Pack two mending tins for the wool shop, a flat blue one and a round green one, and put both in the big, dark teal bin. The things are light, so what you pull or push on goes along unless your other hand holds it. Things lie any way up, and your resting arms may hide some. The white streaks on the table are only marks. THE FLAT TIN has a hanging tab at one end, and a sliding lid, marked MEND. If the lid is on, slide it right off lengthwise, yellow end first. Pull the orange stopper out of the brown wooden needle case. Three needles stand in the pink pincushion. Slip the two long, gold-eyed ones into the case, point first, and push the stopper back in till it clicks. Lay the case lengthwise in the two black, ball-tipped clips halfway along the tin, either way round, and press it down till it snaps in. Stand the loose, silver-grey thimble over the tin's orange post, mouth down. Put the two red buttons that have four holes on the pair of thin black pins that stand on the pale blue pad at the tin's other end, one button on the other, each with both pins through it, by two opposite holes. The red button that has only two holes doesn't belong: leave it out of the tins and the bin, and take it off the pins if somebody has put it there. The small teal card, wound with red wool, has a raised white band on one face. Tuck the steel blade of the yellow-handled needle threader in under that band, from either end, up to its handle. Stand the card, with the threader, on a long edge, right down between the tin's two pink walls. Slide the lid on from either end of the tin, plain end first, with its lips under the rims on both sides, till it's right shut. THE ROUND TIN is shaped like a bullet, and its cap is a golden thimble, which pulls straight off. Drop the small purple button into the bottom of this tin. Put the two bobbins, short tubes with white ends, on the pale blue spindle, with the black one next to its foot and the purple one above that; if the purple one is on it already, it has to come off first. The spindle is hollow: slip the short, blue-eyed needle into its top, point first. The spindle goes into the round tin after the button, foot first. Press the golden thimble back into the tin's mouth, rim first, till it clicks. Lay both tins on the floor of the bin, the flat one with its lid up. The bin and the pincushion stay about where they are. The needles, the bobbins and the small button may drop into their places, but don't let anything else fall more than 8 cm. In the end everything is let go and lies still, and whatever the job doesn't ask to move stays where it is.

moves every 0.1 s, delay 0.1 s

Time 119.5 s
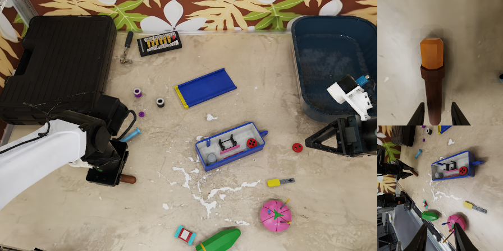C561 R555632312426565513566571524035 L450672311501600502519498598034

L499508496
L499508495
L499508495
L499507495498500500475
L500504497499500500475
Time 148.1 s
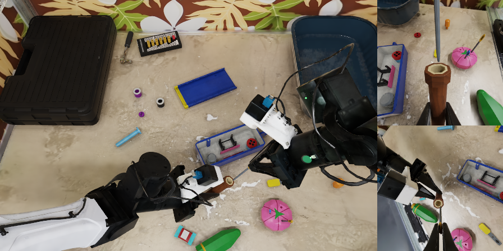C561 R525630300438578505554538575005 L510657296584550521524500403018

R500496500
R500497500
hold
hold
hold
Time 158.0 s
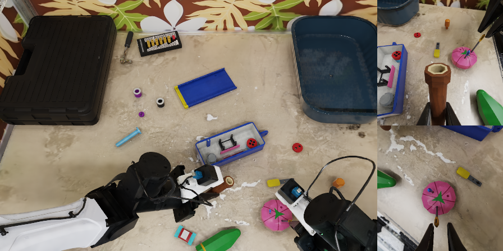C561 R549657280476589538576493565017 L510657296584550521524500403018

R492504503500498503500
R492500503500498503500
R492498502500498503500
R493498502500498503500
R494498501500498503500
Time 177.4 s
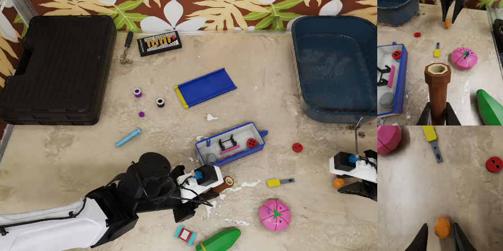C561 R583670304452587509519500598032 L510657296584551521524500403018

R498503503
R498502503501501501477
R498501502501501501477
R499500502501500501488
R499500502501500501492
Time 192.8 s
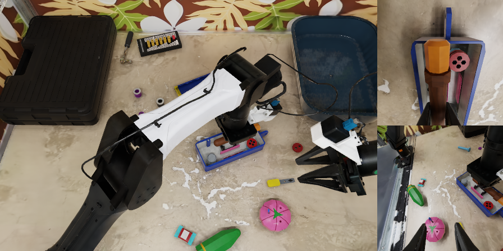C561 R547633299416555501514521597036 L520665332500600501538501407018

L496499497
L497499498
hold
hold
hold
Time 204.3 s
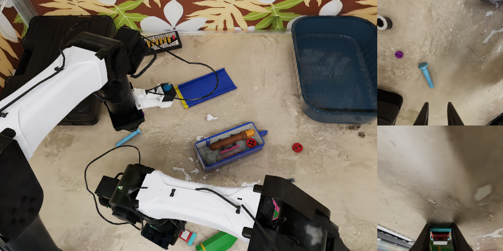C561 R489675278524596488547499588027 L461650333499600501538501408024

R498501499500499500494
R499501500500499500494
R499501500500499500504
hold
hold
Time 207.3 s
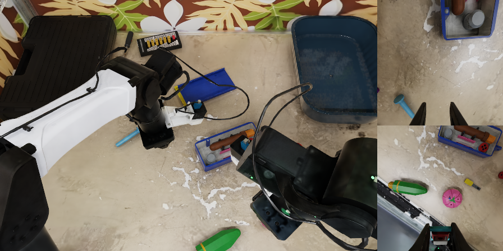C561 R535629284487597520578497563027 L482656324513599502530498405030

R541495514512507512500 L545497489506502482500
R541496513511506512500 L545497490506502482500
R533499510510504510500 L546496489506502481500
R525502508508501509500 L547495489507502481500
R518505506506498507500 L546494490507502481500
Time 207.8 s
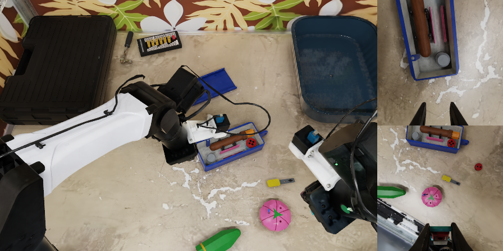C561 R553631288483593532585498552027 L500660317531595504524496403030

R508502504505497506500 L547493491507502480500
R501497503505497506500 L547493491507502480500
R495494502505497506500 L546492492507502480500
R496494502505499506500 L548491491507502480500
R497494501504500505500 L549492492507503479500
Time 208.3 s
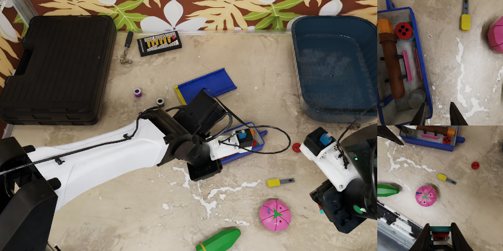C561 R555633289481593532584499554027 L516662311548587507519497402030

R498494501504500505500 L548494492506503480500
R498494501504500504500 L545497492505503482500
R499497501503500503500 L541500493504502484500
L535501494503501486500
L529500495503501488500
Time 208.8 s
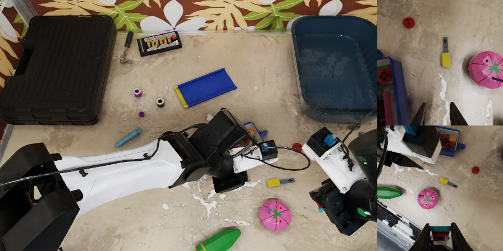C561 R554631289477591535584500555027 L530663306561579508514499401030

L523499498503501489500
L518500499502500492500
L514502499501500494500
L512504499501500495500
L511503499501500496500
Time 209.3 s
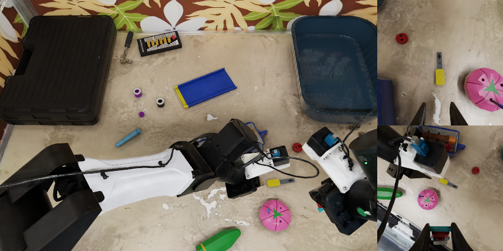C561 R554631289477591536584500554027 L537665305566574508513499401030

L511501500502500496500
L511501500502500496500
L511499502502500496500
L509498504502499496500
L507495505502499496500
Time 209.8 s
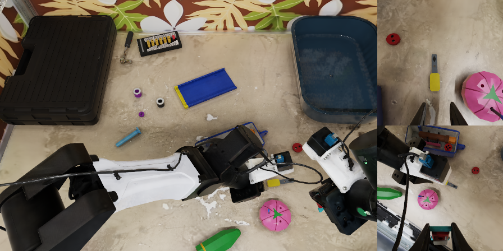C561 R554631289477591536584500554027 L539668303566574507512498401030

L507492506503499495500
L507492505503499496500
L506492505503499496500
L505493505503499496500
L504494505502499497500
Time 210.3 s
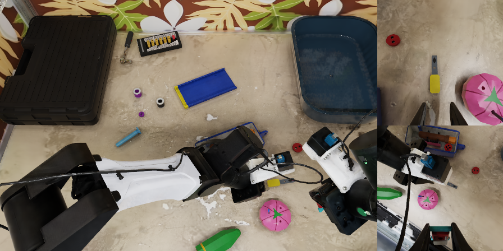C561 R554631289477591536584500554027 L540667304568573508513499401030

L503496503
L501498502
L500499502
hold
hold
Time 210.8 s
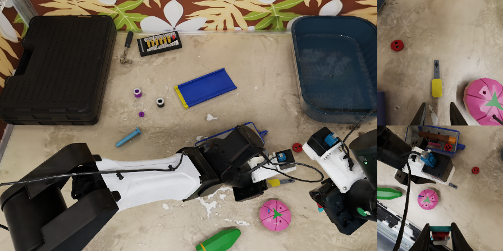C561 R554631289477591536584500554027 L541666305569572509514500401030

hold
L505506501
L509511502501499500500
L511514502
L510515501500499500500
L508512501
L508509502
L506506502
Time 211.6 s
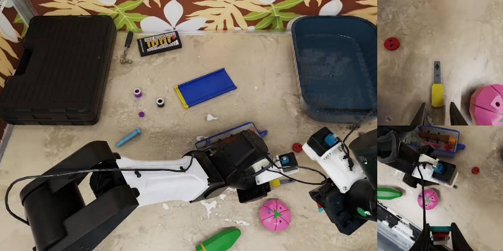C561 R554631289477591536584500554027 L544672305569572510515500401030

L506506501
L505507500
L505509500
L504510499
L503507499
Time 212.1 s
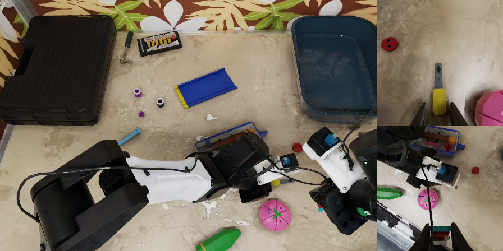C561 R554631289477591536584500554027 L545674306569572510515500401030

L502504499
L502502499
L501503499
L501503498
L501503498
L501503498500500500479
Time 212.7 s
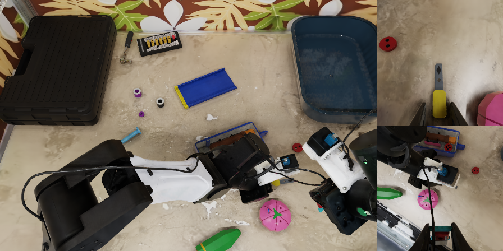C561 R554631289477591536584500554027 L545675306570571511515500401025

L500502499500499500479
L499502499500499501489
L499502500500500501494
L498502500500500501494
L498502500500500501494
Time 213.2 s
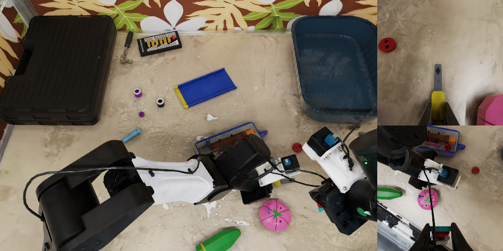C561 R554631289477591536584500554027 L546675305570571511515500401016

L498502500
L498502500
L498502500
L498502500
L498502499
L498502499
L499502499
L499502499
L499502499
L499502499
L499502499
L499502499
L499502499
L499488499
L499474499
L489469491499494500490
L479464482500488499490
L481465482501488497504
L482467483501483496500
L481470487501478495500
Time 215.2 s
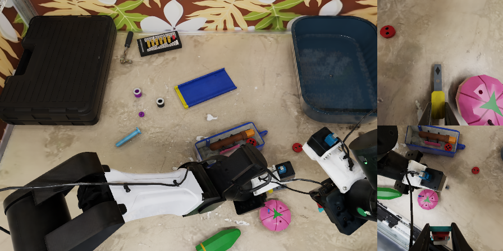C561 R554631289477591536584500554027 L539669298565574516524500403016

L474472484501473495490
L473470483502471494490
L474468485502469493504
L472470487502468493500
R490507501497502500500 L469474488501467494490
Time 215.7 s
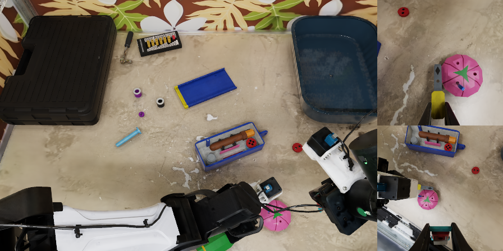C561 R554631289477591535584500554027 L527664286556574536553501415016

R480513502495505500500 L466477487501466495490
R471520503490511499500 L463479486501466495504
R466522507488517499500 L461480486501466496500
R466521509487522499500 L459481486501465496490
R464517511488525500500 L457482487501465497490
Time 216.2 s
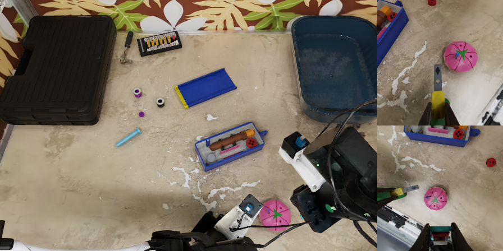C561 R545643288487597519589503545027 L516660276541575552578502437016

R462511512489525502500 L458479487502465496504
R460511512489525502500 L461474487503465495500
R460513509488525502500 L462474488503469495500
R460514506487524501500 L461477489503474496490
R459515505485524501500 L468484497504481498490
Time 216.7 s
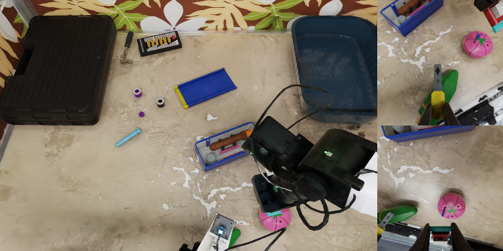C561 R534650291495600506598504520027 L506656267526575561592499462016

R459516504484524501500 L477487503504487499504
R460517502484524500500 L488487508504492497500
R460518500483523500500 L494487507504495497490
R460518499483523499500 L497488506503497497490
R461518498482523499500 L497488506503497497504
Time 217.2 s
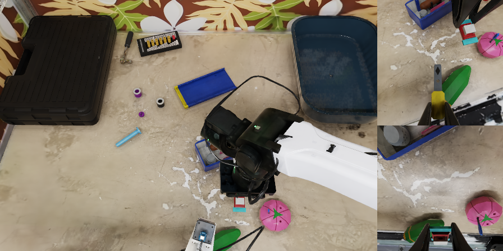C561 R519659295495599488600504492027 L500655267519574564596501471016

R465517496484519498500 L499488505503498497500
R469516494486515498500 L500490503502499497490
R479510492490510498500 L501493502
R488503491493506499500 L501502507500500500504
R495499492495504499500 L502508512
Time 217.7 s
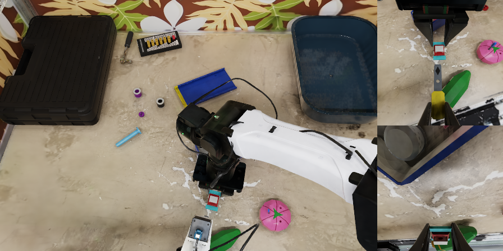C561 R509665296493597477597501475027 L500652268520572566596499472016

R496498494497502499500 L503509511500500500490
R497498494497502499500 L503512510
R497498495497501499500 L502514507500502502504
R498499495 L502515508500502502500
R500501496 L501515507500502503490
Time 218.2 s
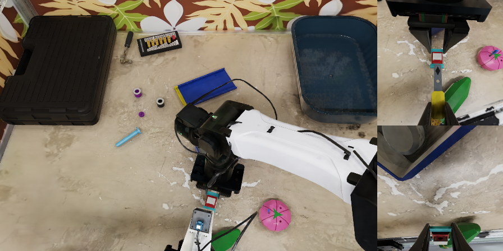C561 R507664295492596475596501473027 L502653272521571567597496474016

R501502496 L501517506500503503490
R501501498 L501518505499503504504
L500520504499502504500
L500519503499502504490
L499518501499502504490
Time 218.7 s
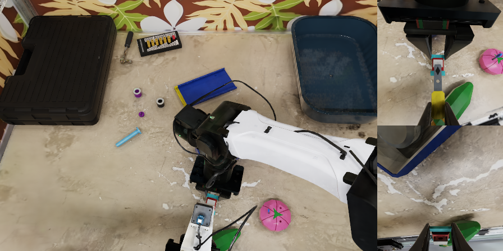C561 R508665294493596474596500473027 L502655274521571567596497474016

L498515500499502504504
L498514500499502504500
L497514500499502504490
L497514500499502504490
L497512500499502504504
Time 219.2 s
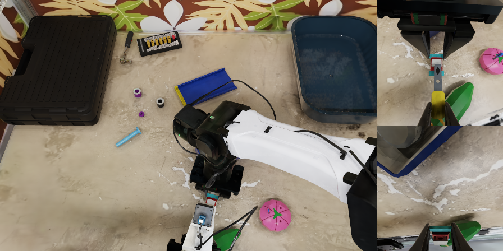C561 R508665294493596474596500473027 L502657275521571568596498473016

L499507499
L501503498498501501490
L501502498
L500502498498500500504
hold
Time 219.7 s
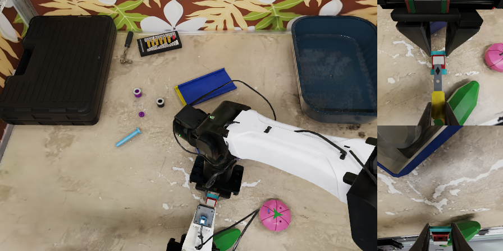C561 R508665294493596474596500473027 L502659275520572567596500472016

L500500499500500500490
hold
L500500500500500500504
L501502500
L501505500500500500490
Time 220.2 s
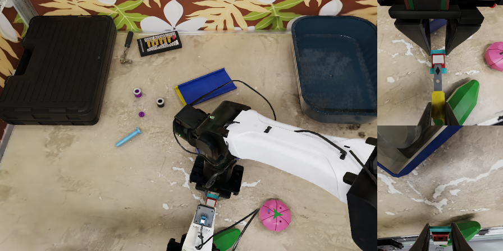C561 R508665294493596474596500473027 L502659274520572566596500472016

L501507501
L500506501500500500504
L499503501
L500501500500500500490
hold
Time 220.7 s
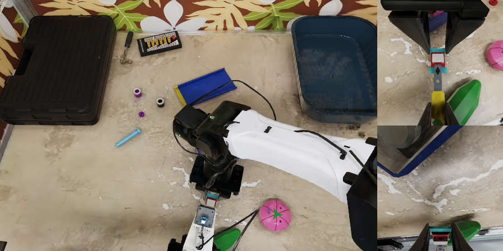C561 R508665294493596474596500473027 L502661274519572566596500472016

L499500500500500500504
L500500501499499500500
L501500501497498499490
L501500502
L503500502498499499504
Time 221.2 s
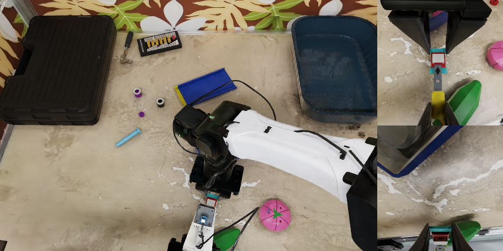C561 R508665295493596474596500473027 L502661275519573566596499473016

L503499502
L504499502499500499490
L504500502501501499490
L505500502503501499504
L505501507505500498500
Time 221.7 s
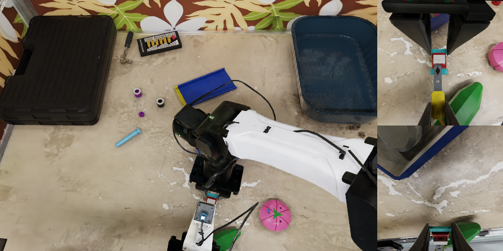C561 R508665295493596474596500473027 L503661276519573566596499473016

L503501512507499498490
L503501517507499499490
L504501519506500499504
L503500515505500500500
L503500513504501500490
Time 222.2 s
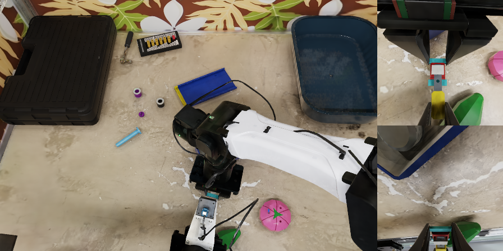C561 R508665295493596474596500473027 L504662281520569569597498474016

L503500511504501500490
L502500512504501500504
L502500510504501500500
L502499507503500501490
L501499505
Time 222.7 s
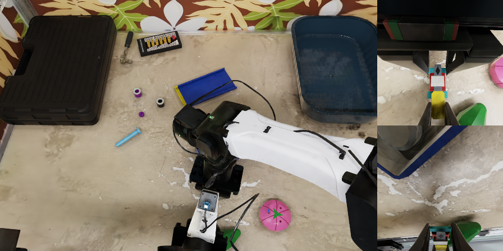C561 R508665295493596474596500473027 L505662283521568570596498473016

L501499502502500500504
L500499499
L500499496502500500490
L500499496
L499499497502499500504
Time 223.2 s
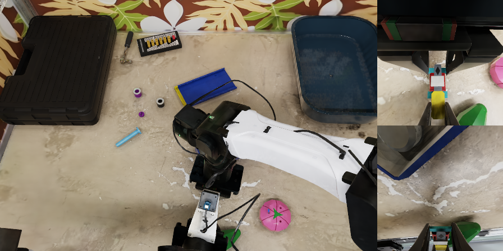C561 R508665295493596474596500473027 L505662283521567571596499472016

L499499498
L499499499502499500490
hold
L500499499501499500504
hold
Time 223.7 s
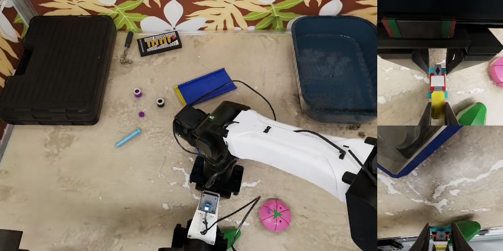C561 R508665294493596473596500473027 L505662283521567572596499473016

L500499499501500500490
hold
L501499500500500500504
hold
L501499500500500499490
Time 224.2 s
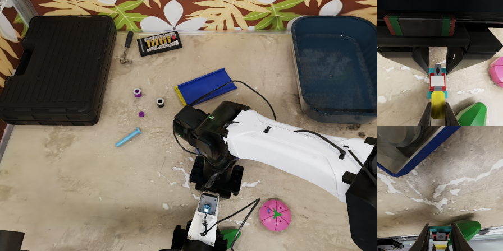C561 R508665294492596473596500473027 L505662283521566572596499473016

L501499500500500499514
L501499500500500499512
L501499500500500499508
hold
hold
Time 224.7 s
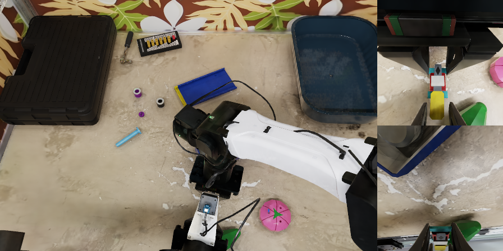C561 R508665294492596473596500473027 L505662282521566572596499473027

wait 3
L498495493
L496491485
L489487484
L482482489
R500495502502502503500 L471483505
R500491503504503506500 L461489517502497500500
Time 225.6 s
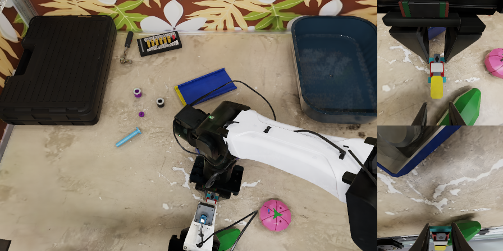C561 R508665294492596473596500473027 L502659277524567571596496472027

R500488504506504508500 L456497522502498502500
R501488504507506510500 L457499525502499503500
R500490505508507512500 L461499524501501503500
R499493506508507512500 L467499521501503502500
R497491510511508515500 L473500518500504502500
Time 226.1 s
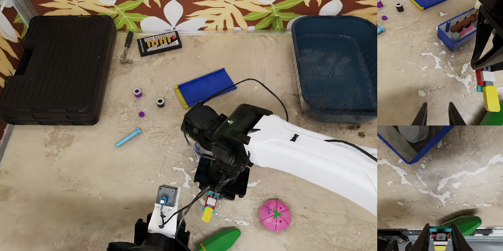C561 R508658294479596485594516469027 L482657288519565573597498478027

R495490514513510519500 L476501515499505502500
R494490519514511521500 L491498515496509501500
R492489524515511522500 L504495514493512499500
R489491529516510523500 L516493514489518497500
R488494529516510524500 L523490513485523495500
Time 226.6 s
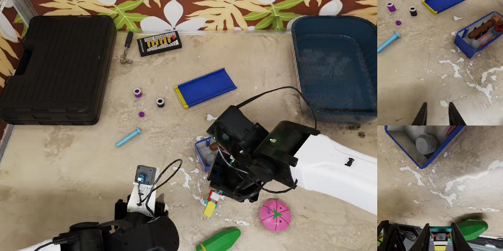C561 R510655298458591504584540463027 L476658296520572567597498474027

R488495530516510525500 L529484513484526492500
R487493531517510525500 L534480512484529490500
R486491532518509526500 L534482510484530490500
R485489532519509527500 L532486508483531490500
R486489532519509528500 L530486506483531490500
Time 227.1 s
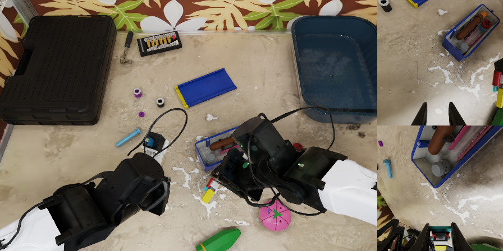C561 R510658305443579523569562462027 L482653303536581546589484458027

R486488532520509528500 L529485504483530490500
R487490529519508527500 L528484504483530489500
R487492527519507525500 L526483504483529489500
R489492521514505519500 L523484503483527489500
R491488516511503513500 L521486501485525489500
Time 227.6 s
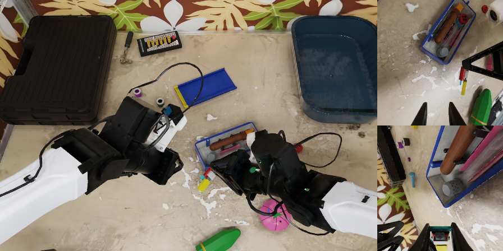C561 R508661311429559540549581468027 L490649311551585512573465442027

R492482514509502510500 L518488497487521490500
R495486511507502508500 L515493493491516492500
R497492508505501506500 L513496491494512493500
R499495506504501504500 L512498491496509493500
R500498504503501503500 L513499495498507493500
